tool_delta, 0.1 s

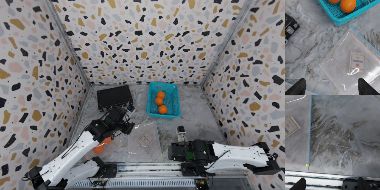R 220 701 204, -4 87 49, 100 -1 9, 69. L -65 652 326, 40 75 53, 80 0 -61, 69. Camera 882, 2 77 64, 100 -2 0

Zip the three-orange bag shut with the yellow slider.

done
